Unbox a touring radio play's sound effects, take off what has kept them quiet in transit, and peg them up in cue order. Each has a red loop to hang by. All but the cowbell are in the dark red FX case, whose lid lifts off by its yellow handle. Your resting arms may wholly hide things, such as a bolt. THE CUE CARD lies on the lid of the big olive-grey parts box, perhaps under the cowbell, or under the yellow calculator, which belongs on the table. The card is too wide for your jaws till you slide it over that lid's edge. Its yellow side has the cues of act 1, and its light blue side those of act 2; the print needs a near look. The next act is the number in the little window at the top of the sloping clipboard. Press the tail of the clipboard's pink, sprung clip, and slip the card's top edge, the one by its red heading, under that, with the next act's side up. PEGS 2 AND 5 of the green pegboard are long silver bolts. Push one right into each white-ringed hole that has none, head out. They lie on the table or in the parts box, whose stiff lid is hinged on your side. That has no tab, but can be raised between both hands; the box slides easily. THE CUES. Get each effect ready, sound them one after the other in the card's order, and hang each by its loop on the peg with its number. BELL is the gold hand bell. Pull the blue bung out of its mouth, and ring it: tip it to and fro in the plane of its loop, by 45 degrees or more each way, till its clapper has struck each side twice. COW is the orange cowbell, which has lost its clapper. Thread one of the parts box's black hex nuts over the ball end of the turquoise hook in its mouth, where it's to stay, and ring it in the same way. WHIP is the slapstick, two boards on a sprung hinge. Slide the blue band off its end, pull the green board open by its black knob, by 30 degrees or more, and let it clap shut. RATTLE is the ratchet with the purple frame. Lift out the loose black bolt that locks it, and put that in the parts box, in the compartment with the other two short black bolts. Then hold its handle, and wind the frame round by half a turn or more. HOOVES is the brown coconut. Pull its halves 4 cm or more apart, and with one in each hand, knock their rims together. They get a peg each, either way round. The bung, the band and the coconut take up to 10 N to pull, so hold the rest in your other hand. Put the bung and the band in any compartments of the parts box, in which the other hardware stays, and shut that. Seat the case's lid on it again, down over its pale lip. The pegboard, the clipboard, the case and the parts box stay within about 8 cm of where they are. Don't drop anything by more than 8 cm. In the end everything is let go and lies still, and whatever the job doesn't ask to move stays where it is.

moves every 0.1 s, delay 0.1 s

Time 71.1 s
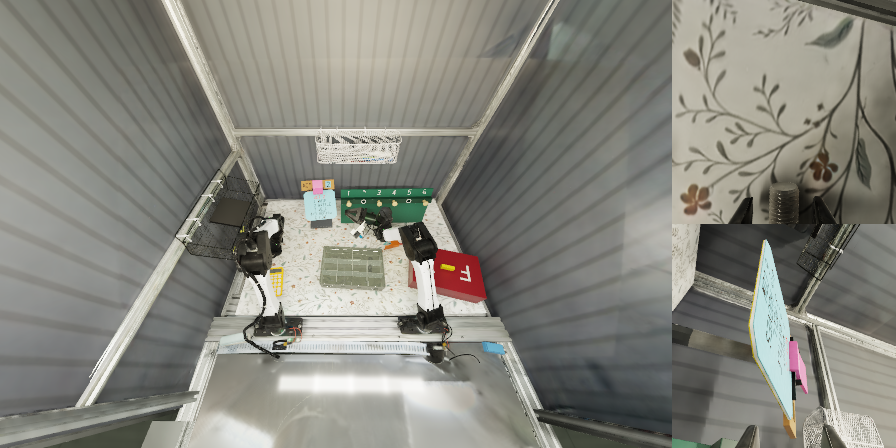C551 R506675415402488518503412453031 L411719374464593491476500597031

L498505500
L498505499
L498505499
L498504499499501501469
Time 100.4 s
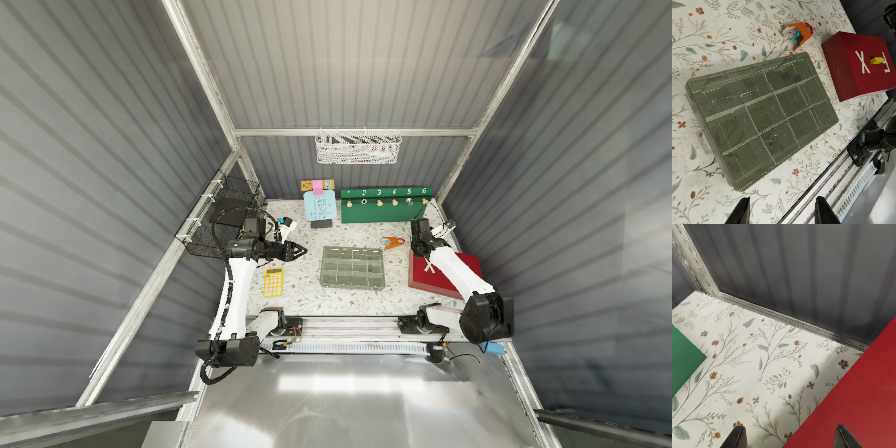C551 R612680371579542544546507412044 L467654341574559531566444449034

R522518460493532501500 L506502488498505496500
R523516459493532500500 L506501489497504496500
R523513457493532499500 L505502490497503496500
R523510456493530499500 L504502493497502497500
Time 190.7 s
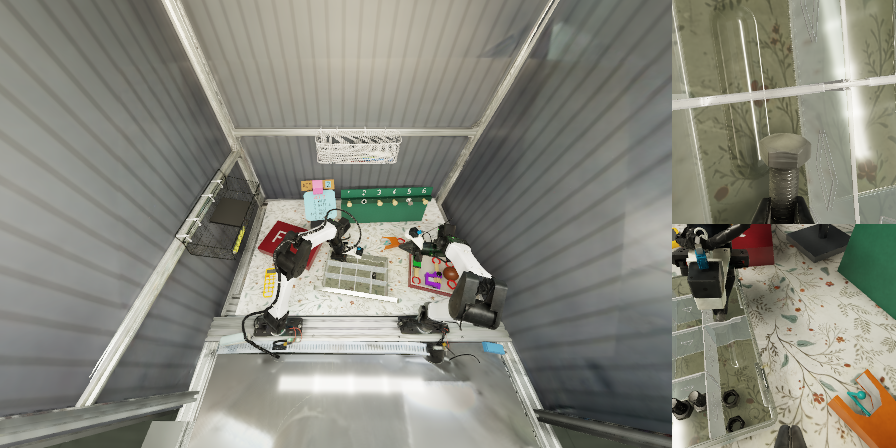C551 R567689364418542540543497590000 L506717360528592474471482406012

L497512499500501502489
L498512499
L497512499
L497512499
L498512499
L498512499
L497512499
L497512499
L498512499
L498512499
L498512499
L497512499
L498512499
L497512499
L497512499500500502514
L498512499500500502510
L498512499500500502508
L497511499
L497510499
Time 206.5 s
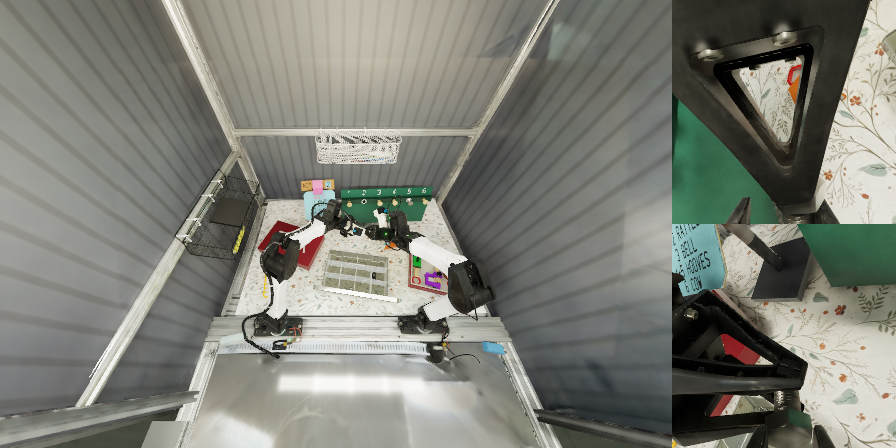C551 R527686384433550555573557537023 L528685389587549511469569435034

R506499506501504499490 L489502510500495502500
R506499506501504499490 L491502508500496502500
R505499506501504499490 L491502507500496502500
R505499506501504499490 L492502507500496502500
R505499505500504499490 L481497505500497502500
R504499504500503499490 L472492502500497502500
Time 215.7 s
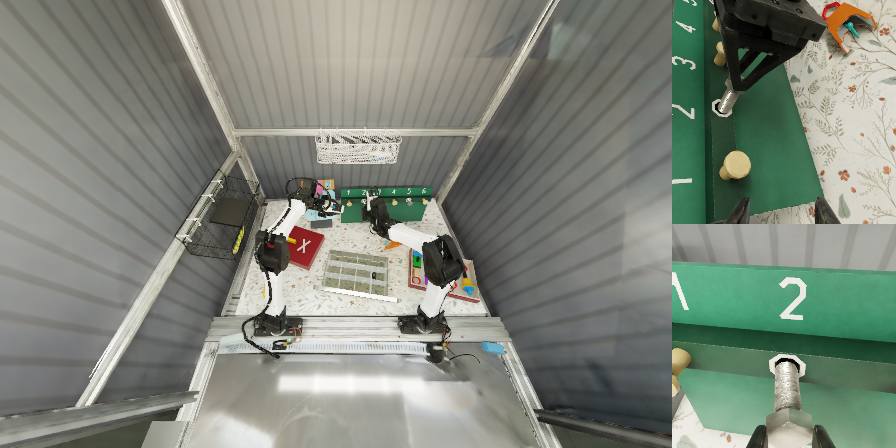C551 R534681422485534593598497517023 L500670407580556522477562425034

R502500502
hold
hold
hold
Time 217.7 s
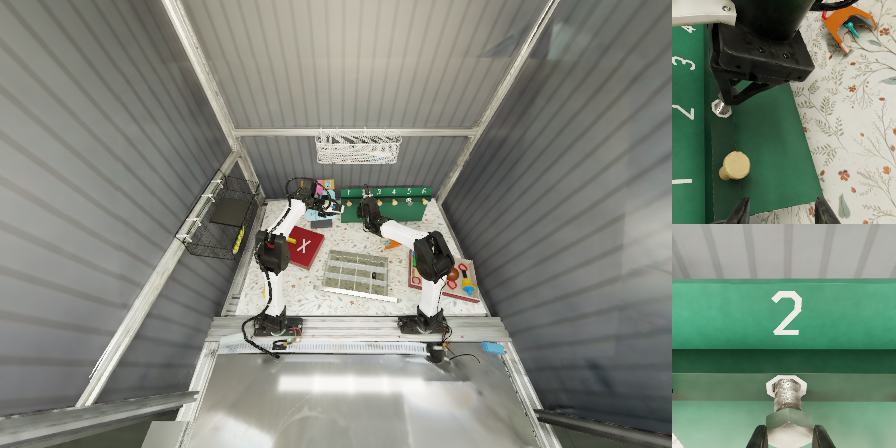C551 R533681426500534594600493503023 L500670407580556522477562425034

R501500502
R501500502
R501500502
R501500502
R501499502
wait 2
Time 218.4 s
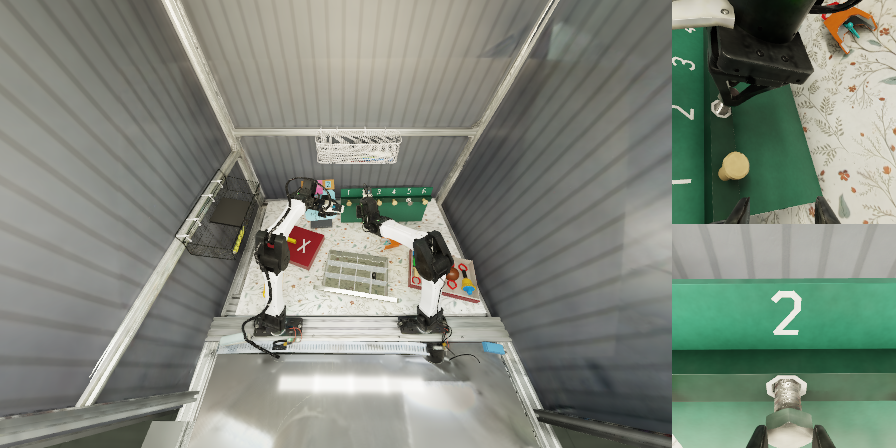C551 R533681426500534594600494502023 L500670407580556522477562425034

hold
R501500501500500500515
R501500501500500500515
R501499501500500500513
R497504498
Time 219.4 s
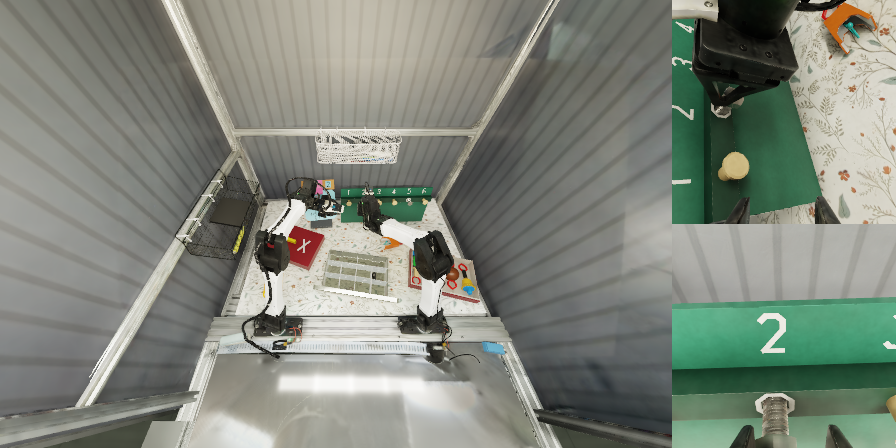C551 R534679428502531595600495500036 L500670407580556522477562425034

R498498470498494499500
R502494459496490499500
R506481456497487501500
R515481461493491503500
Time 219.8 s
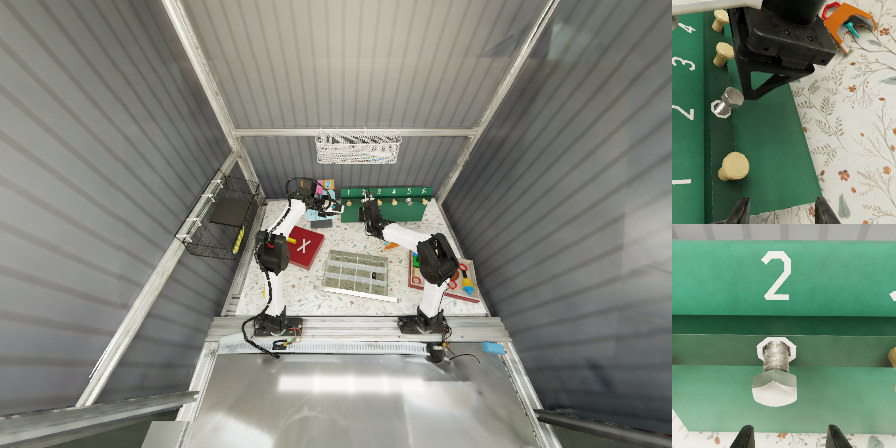C551 R535683420497537593600494506036 L500670407580556522477562425034

R524493465488495502500
R527506472485499500500
R532519471481502500500
R534524467479504500500
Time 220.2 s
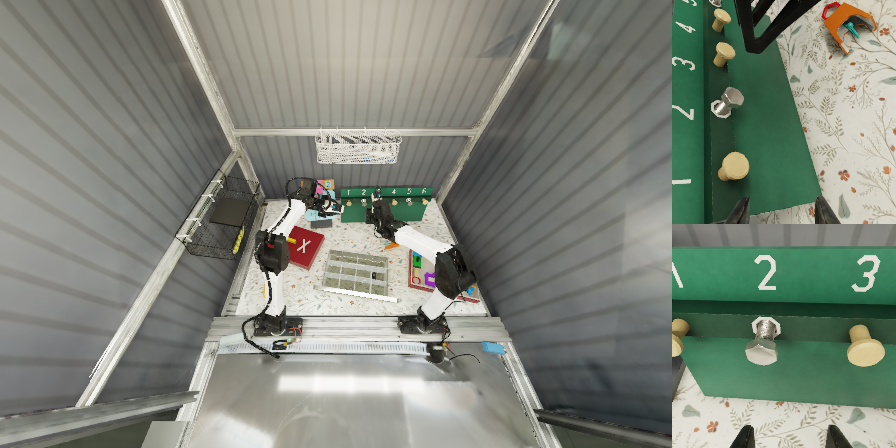C551 R540678411491543590599498511036 L500670407580556522477562425034

R532521468480504500500
R534517466480505501494
R535517465479505501494
R533516467480504501500
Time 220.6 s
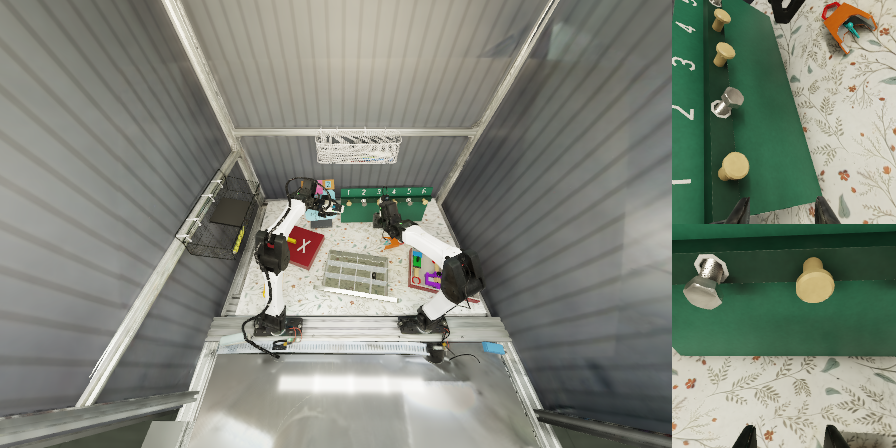C551 R550684403495559580600500506032 L500670407580556522477562425034

R534515466480504501500
R534515464479504501500
R530512466481504501500
R530510465481504502500
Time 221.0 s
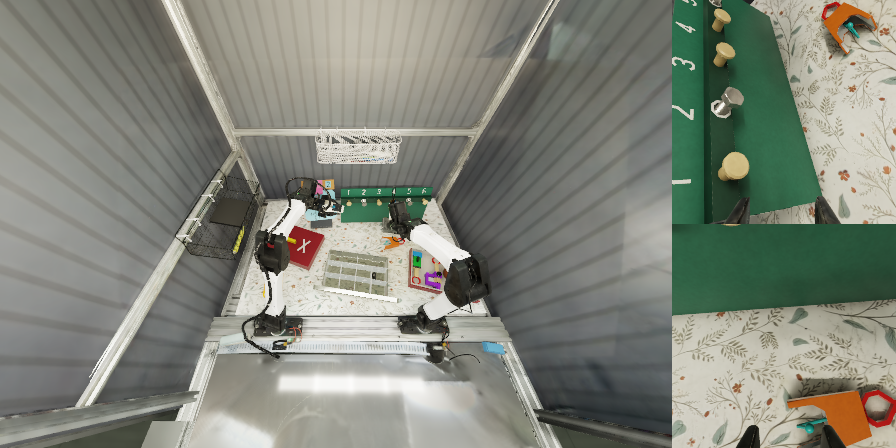C551 R562690393500575566600501499031 L500670407580556522477562425034

R531509465480504502500
R529506468482504502500
R530505467482504502500
R530506465481503502500
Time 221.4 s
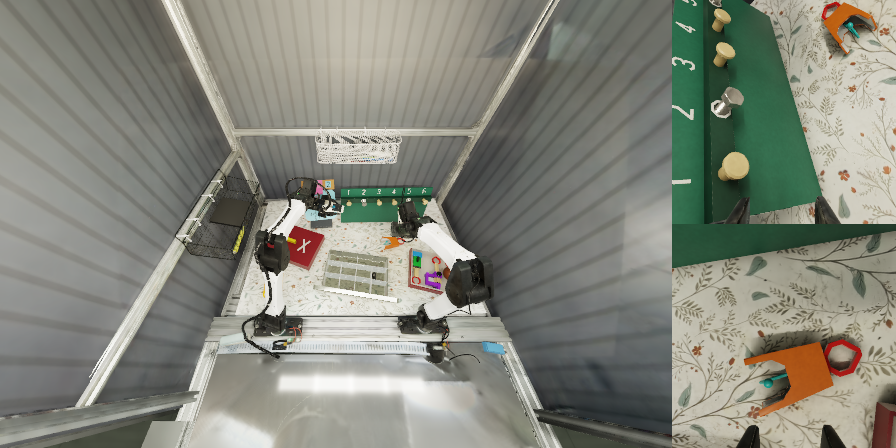C551 R571694386502585553600502492031 L500670407580556522477562425034

R528505466482503502500
R529506465481502501500
R528508463479502501500
R526509465480501501500
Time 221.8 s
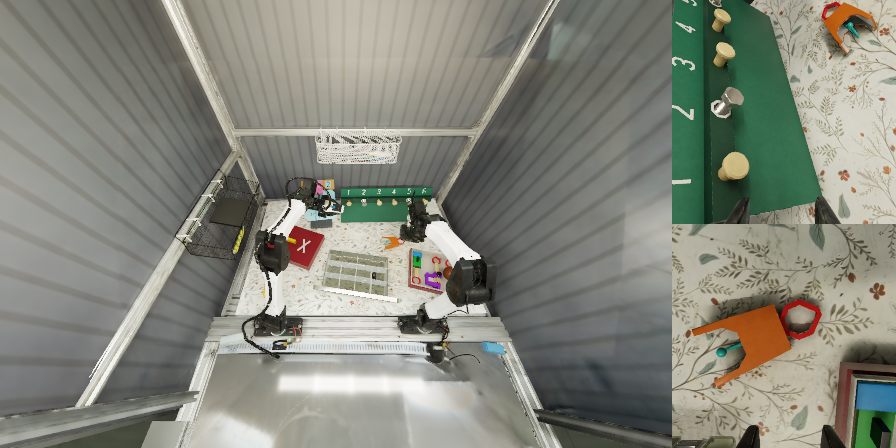C551 R582696377504593537599502484031 L500670407580556522477562425034

R525511465479501502500
R522512467480500502500
R519510469481500502500
R515507472484499502500
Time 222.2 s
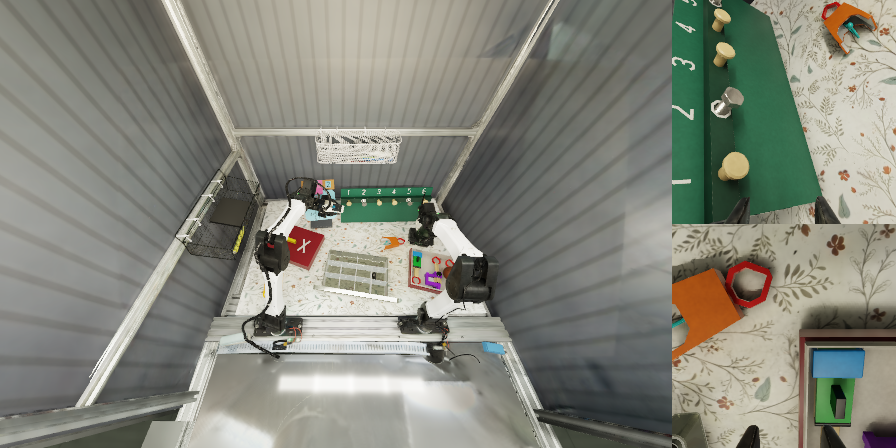C551 R590698370504597524598501479031 L500670407580556522477562425034

R509504477487498502500
R507503479488498502500
R506503480489498501500
R506503481489498501500
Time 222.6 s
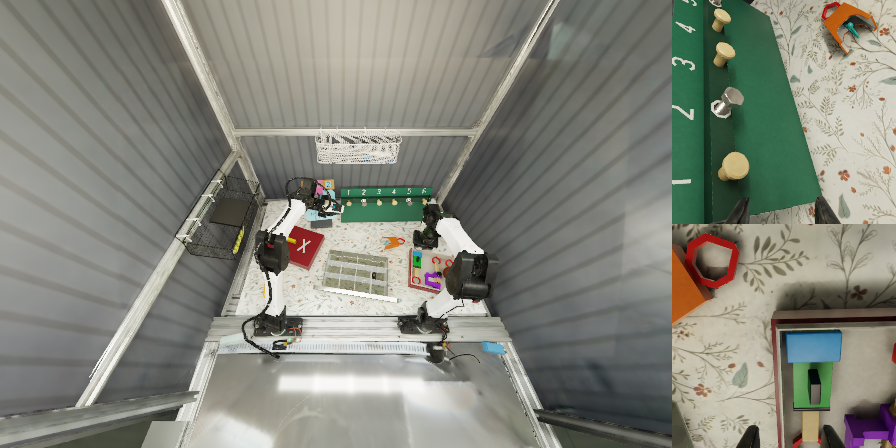C551 R594700367504599516597500478031 L500670407580556522477562425034

R506503481490499501500
R506503481490499502500
R506503482490499502500
R505502482490499502500
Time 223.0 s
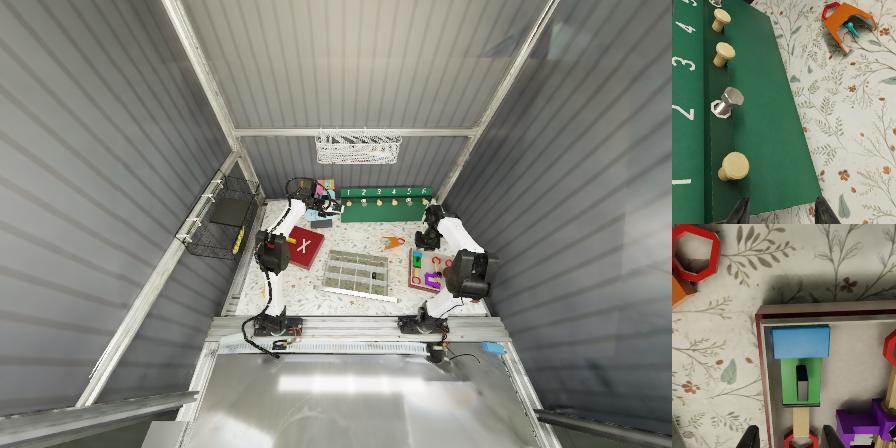C551 R596701365504599512597499476031 L500670407580556522477562425034

R502501484491498502500
R500500486492498501500
R499499487493498501500
R499499487494498501500
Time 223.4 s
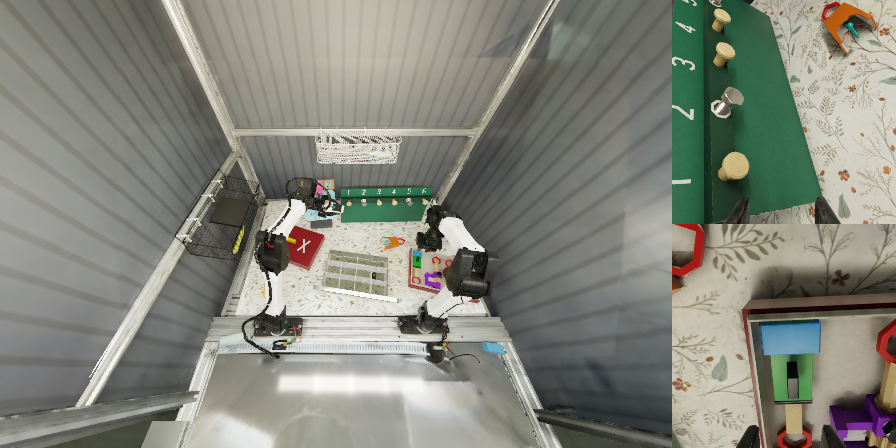C551 R597701364504599509597499476031 L500670407580556522477562425034

R499499487494498501500
R499499487494498501500
R499499488494499501500
R499499491496499501500
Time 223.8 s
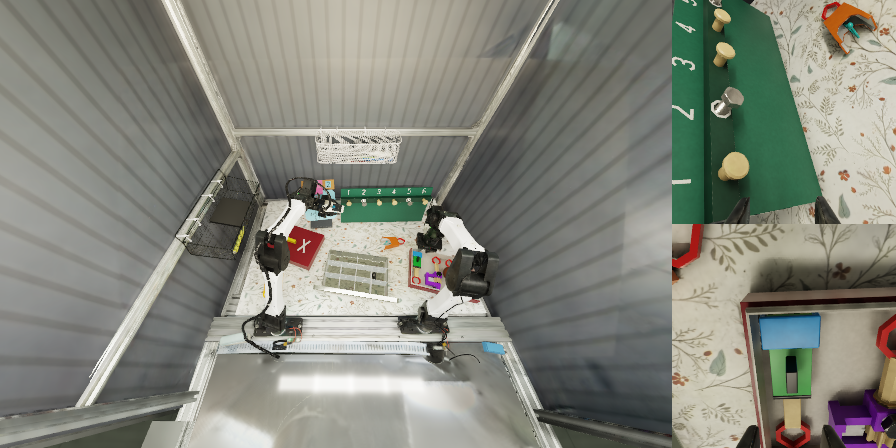C551 R597701362503600507597498477031 L500670407580556522477562425034

R500500494497500501500
R500501497
hold
hold
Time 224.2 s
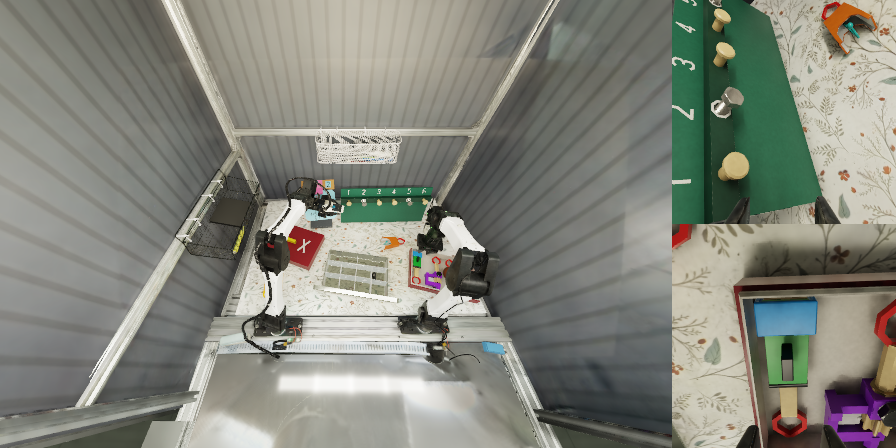C551 R597701360503600503597498478031 L500670407580556522477562425034

hold
hold
R499511500501499501500
R499523499
R499533499
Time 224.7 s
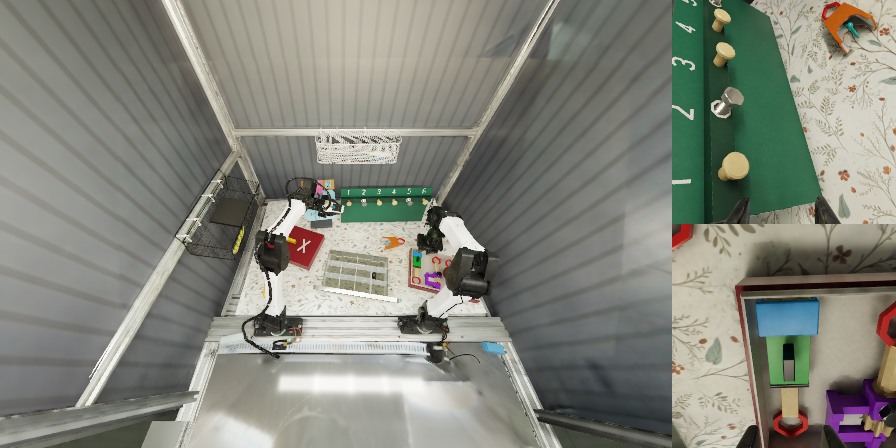C551 R597701360502600504598499478031 L500670407580556522477562425034

R499535498500499501500
R500527502
R501523503
R501520502
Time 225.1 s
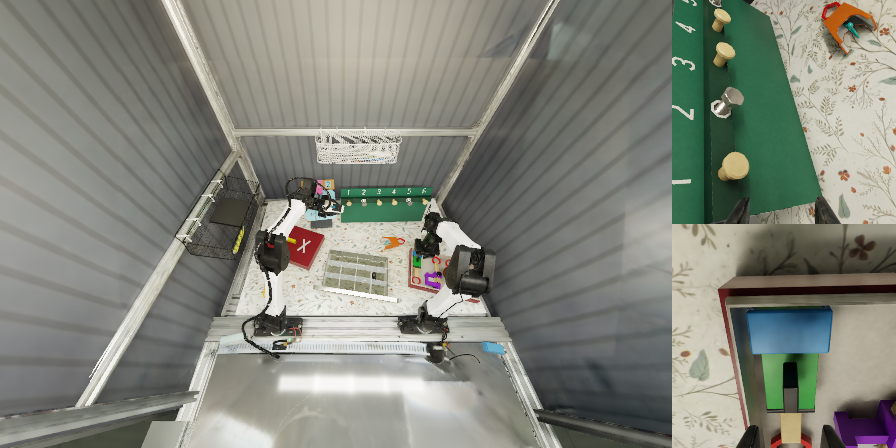C551 R597710359501600503598500479031 L500670407580556522477562425034

R500520500
R500517500
R499515499
R499515499
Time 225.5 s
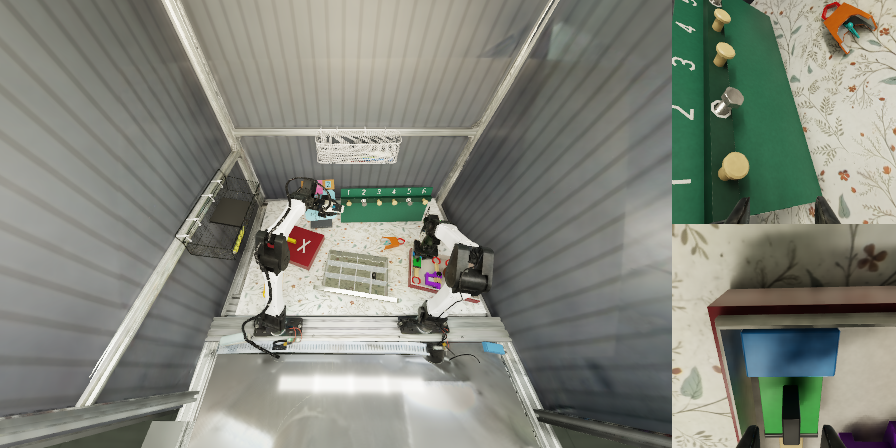C551 R597714360501600504598500479031 L500670407580556522477562425034

R499516497
R499516497
R499515497
R499511497
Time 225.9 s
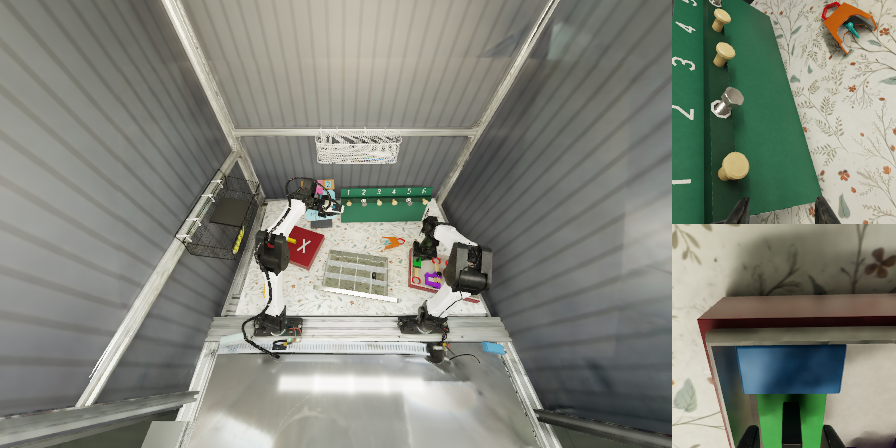C551 R597717360501600504598500479031 L500670407580556522477562425034

R499509497
R499507497
R499507496
R499507495
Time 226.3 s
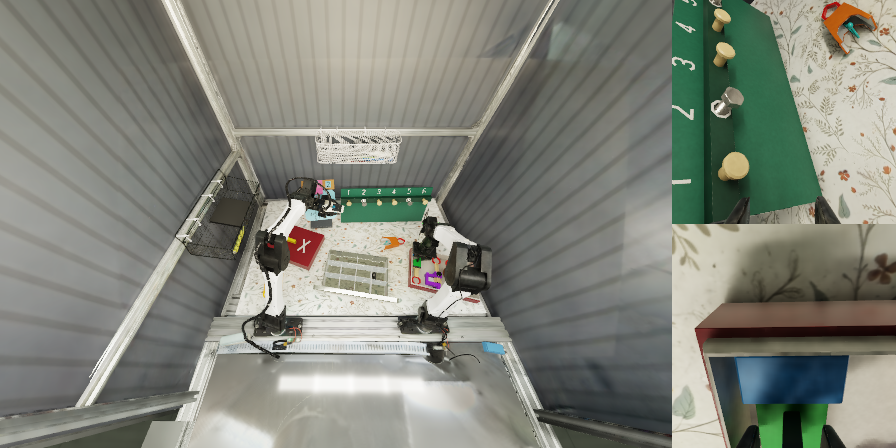C551 R597717361501600505598500479031 L500670407580556522477562425034

R499507495
R499506496499500500470
R499503498499500500470
R500501500500500500489
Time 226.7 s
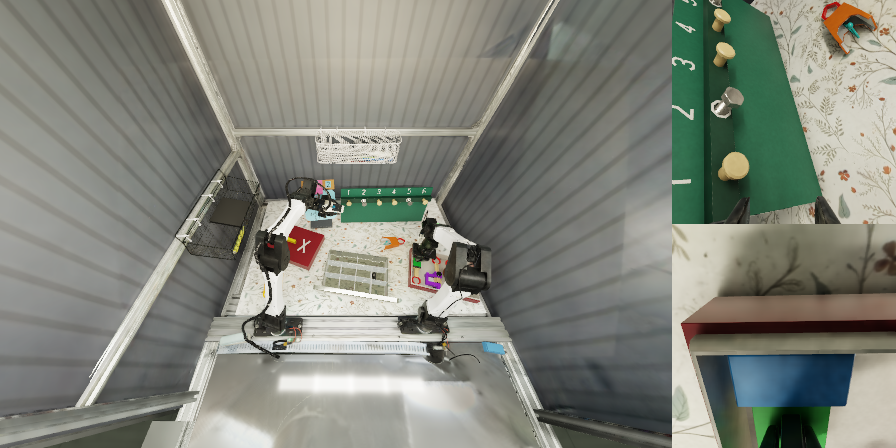C551 R597719359501600504598500479010 L500670407580556522477562425034

R500502500500500500492
R500501500500500500492
R500501500500500500492
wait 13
R500486499 L501494490505502497512
R500472499 L503488481510504494512
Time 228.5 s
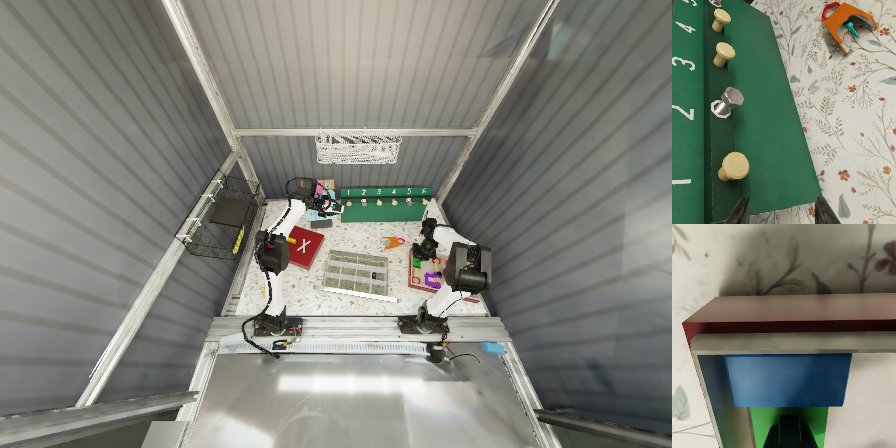C551 R597719359501600504598500479009 L500671407580556522477562425039

R500457500 L505478471517506490507
R500444502 L510460469524508486500
R500450503 L511458479522507486500
R492450501503499503492 L512457481523508485500
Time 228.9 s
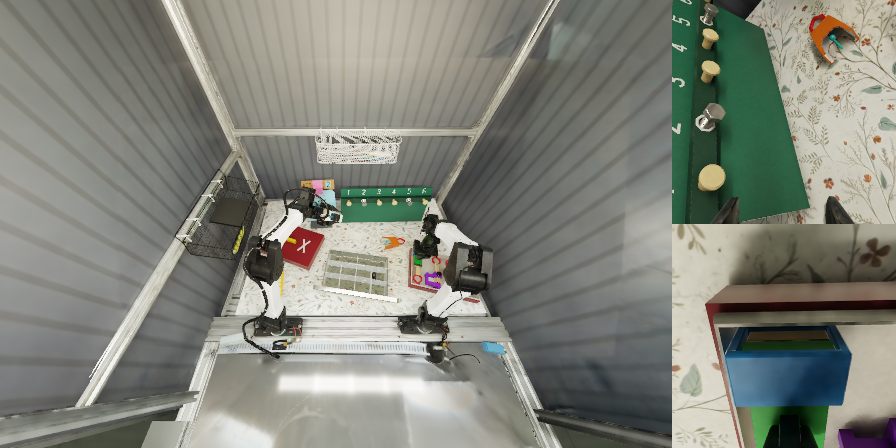C551 R597712360500600502598500479009 L500671397583551523478569431045

R483450498502498507492 L511462479523508485500
R484456500503498507492 L508473480517507488500
R475456502504498511492 L509469480517507488500
R466458500504496514492 L509465482519507488500
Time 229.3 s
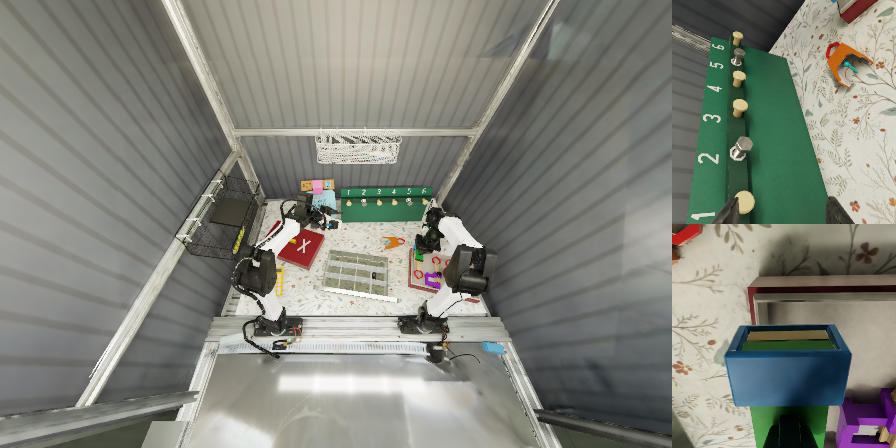C551 R595703361496600502598505479009 L502665390589538526482581444045

R458455502505495516492 L508469477518507488500
R454454503506495518492 L507468475518507488500
R453454502506496518492 L507468476519507487500
R452454501505497519492 L507467476519507487500
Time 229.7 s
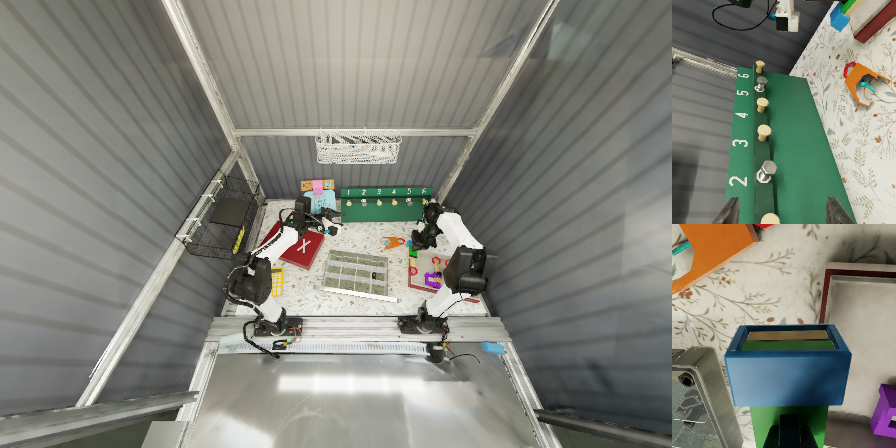C551 R583694362480598503597520485009 L504659383594525526488590458045

R463461500505499515492 L505473483515505490500
R462461500505499515492 L505472482515505490500
R460460500505499516492 L504472480516505490500
R454455502506498518492 L505473475516506490500
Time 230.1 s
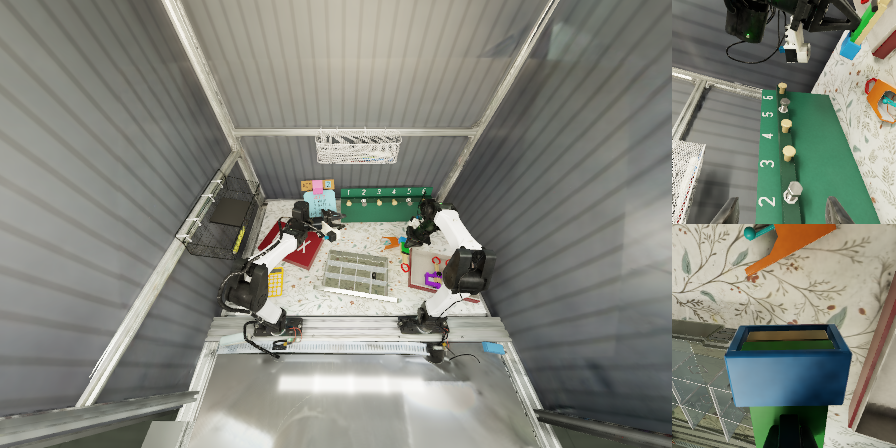C551 R572688363468595503594533487009 L506655377596514524494595470045

R462460502505498515492 L504476481514505491500
R462460501505498516492 L504475481514505491500
R460460500504498517492 L503475480515504490500
R453458501504498519492 L504475476516505490500
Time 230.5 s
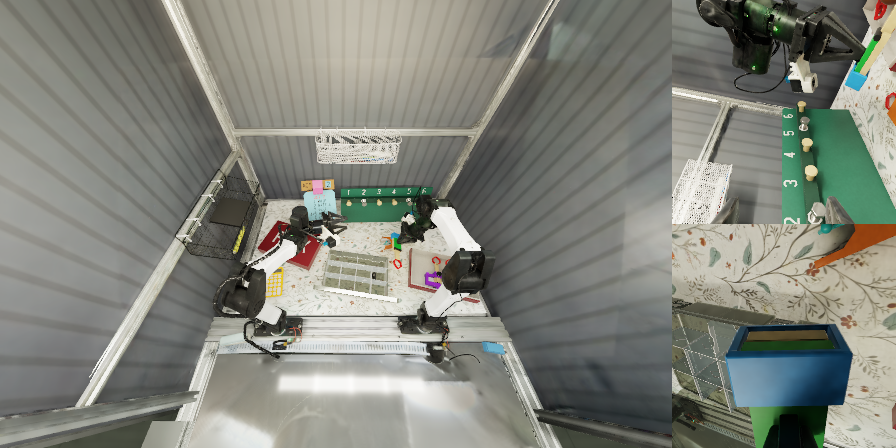C551 R562681364456590505589544491009 L507651371598505520499598481045

R461463501504498516492 L503477480514504491500
R461462502504498516492 L502476481514504491500
R460461503504498518492 L501477480514503491500
R454456504505497520492 L502477477514504490500
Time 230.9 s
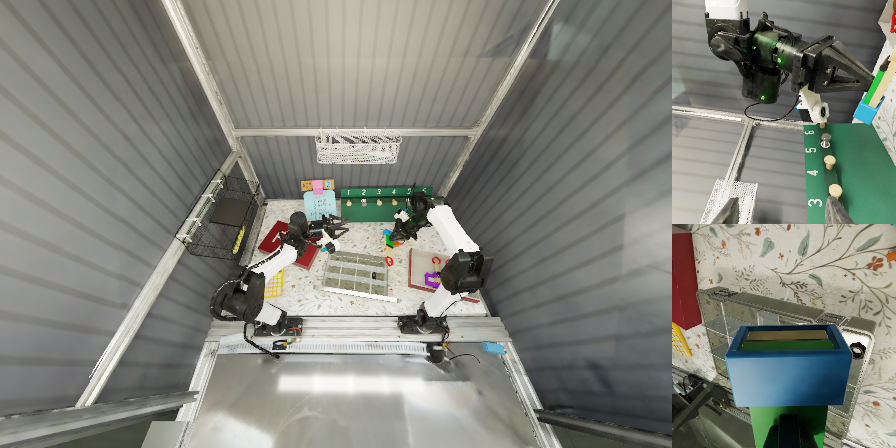C551 R553676364447585505584553493009 L509647366599497516505599491045

R462461503504498517492 L501479482512503492500
R461458503505498518492 L501480485511502492500
R460456505506498520492 L500482486510501493500
R455452505506497522492 L500483485510502493500
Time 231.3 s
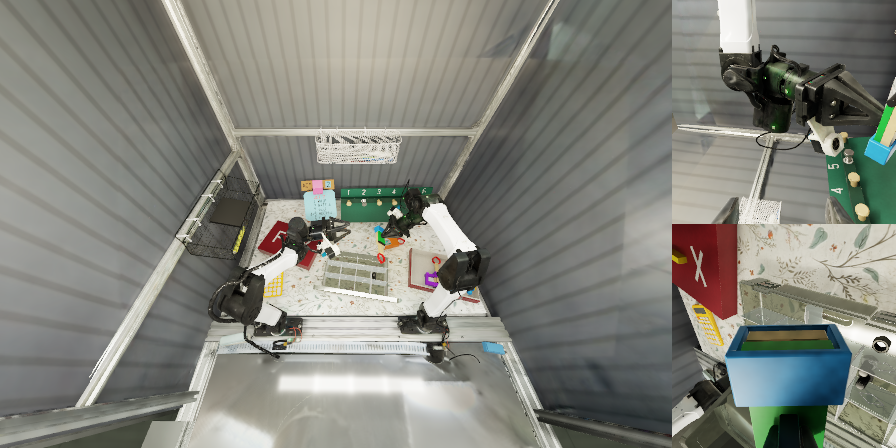C551 R542669364436577503577564495009 L510643360599489510511599502045

R453446506507495525492 L500486490507501494500
R454443506507495527492 L499489495505500495500
R461446505507495525492 L499493498503499497500
R465442504508495527492 L499495499
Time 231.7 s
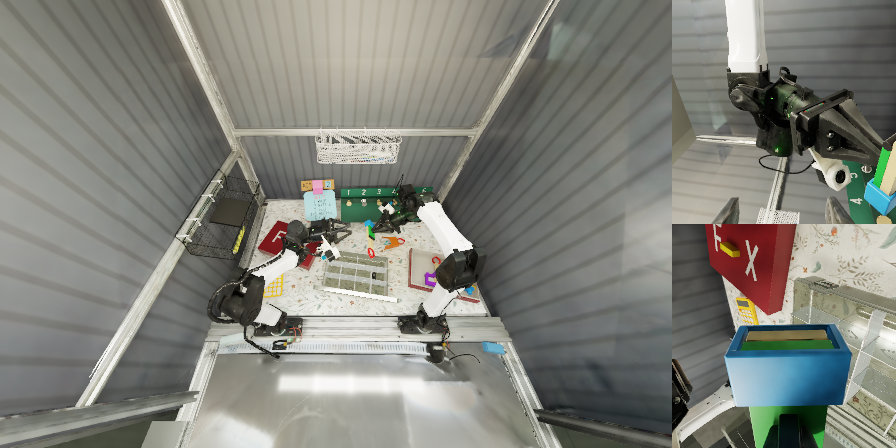C551 R532662366425566503566575497009 L510640357599485508515599507045

R469440504508494528492 L499496500
R474443503508494525492 L499496500
R479443502508494524492 L499496500
R483446500508494523492 L499497501
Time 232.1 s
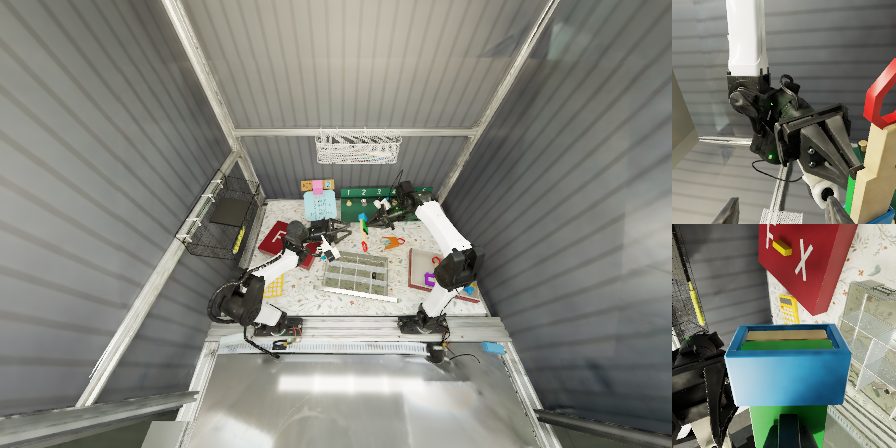C551 R524653369413550502550587500009 L510640357598484507515598509045

R486447498509494522492 L500498501
R489450498509494520492 L500499502
R492456496508494517492 L500500502
R494459495508495515492 L500500502
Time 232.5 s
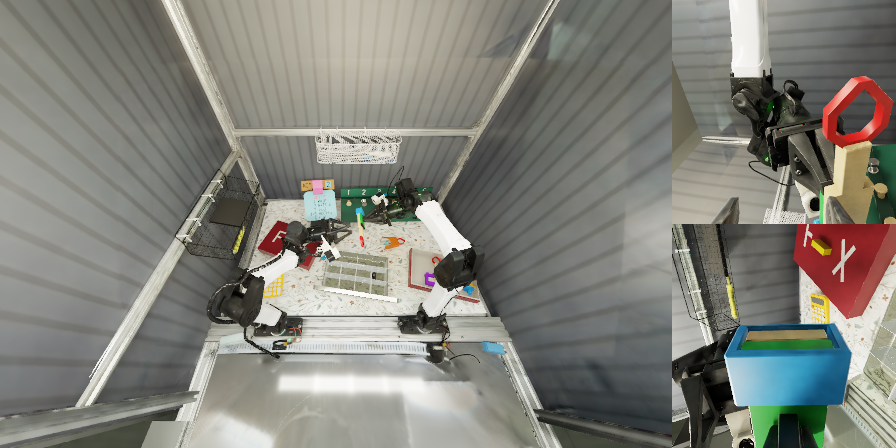C551 R522647370408539501539592502009 L510639357598483508516598509045

R495460495508495514492
R497460495508495514492
R498461495507495514492
R499461495507495514492
